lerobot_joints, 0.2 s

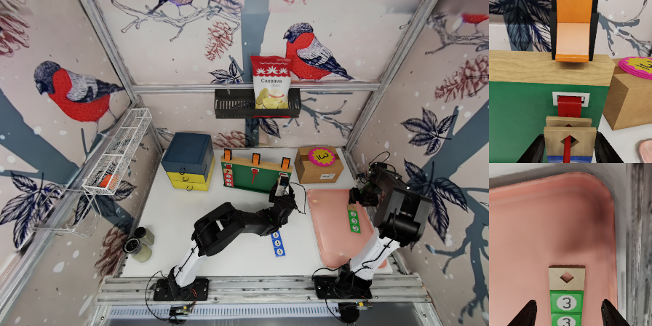R joints -26 110 79 -54 -1 -16, 334 -469 53, 8 -2 -100, -19 -98 0, 60. L joints -60 124 72 41 -48 -9, 382 -108 156, 97 -19 -13, -19 -98 3, 42. Camera -116 61 899, 64 0 -77, -1 -100 -1
{"right_j1.pos": -26.0, "right_j2.pos": 109.7, "right_j3.pos": 79.0, "right_j4.pos": -53.7, "right_j5.pos": -0.6, "right_j6.pos": -15.8, "right_grip.pos": 62, "left_j1.pos": -59.6, "left_j2.pos": 123.6, "left_j3.pos": 72.2, "left_j4.pos": 41.3, "left_j5.pos": -48.1, "left_j6.pos": -9.2, "left_grip.pos": 44}

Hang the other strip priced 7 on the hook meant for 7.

{"right_j1.pos": -26.0, "right_j2.pos": 109.7, "right_j3.pos": 79.0, "right_j4.pos": -53.7, "right_j5.pos": -0.6, "right_j6.pos": -15.8, "right_grip.pos": 63, "left_j1.pos": -59.4, "left_j2.pos": 123.7, "left_j3.pos": 72.2, "left_j4.pos": 41.6, "left_j5.pos": -48.3, "left_j6.pos": -8.6, "left_grip.pos": 37}
